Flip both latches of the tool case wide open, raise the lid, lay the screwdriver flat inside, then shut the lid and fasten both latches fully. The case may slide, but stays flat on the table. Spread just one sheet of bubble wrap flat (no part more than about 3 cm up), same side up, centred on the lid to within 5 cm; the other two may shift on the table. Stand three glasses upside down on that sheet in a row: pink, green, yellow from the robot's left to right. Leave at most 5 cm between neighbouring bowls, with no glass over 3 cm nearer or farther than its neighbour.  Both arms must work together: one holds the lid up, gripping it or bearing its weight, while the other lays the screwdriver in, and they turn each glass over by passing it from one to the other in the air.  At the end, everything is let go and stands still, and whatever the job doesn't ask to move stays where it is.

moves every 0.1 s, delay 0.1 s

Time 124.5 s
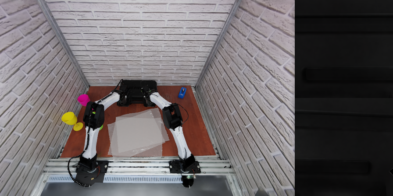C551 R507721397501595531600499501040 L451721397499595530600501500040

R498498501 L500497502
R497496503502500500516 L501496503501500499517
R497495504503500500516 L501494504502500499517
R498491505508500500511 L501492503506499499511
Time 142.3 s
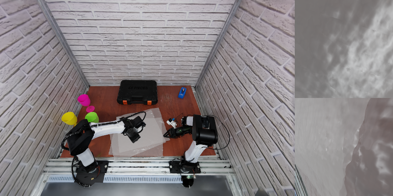C551 R536722326417555491553582521035 L479723325511599509563500423060

R499508499500498498500 L496514497498500503500
R499508499500498498500 L496514497498500503500
R499508499500498498500 L495514497498500503500
R499508499500498498500 L495512497
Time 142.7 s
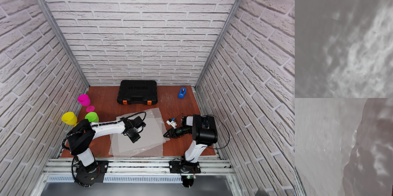C551 R536722326417555491553582520035 L479724325511599509563500423060

R499508499500498497500 L497507498
R500508499501498497500 L496507498
R500508499501498497500 L497507498
R500507499501497497500 L497508498
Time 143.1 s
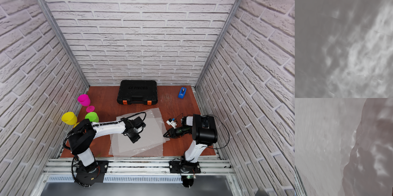C551 R536722326417555491553583520035 L479725325511599509563500423060

R500506499501497497500 L497508498
R500506498501498497500 L500508499
R500505498501498497500 L504509500
R500505498501497497500 L508509502
R500505498501497497500 L513509504
R500505499501497497500 L518509506
R500505499501497497500 L523508508
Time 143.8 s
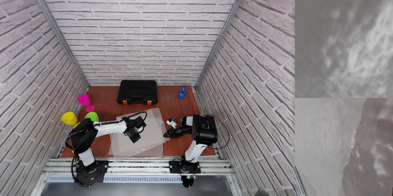C551 R536722326417555491553583520035 L479725325507600506563500423060

R500505499501497497500 L525507509502500497500
R500505499501497497500 L527506510503500495500
R500505499501497497500 L526506510504500493500
R500505499501497497500 L526506510504500493500
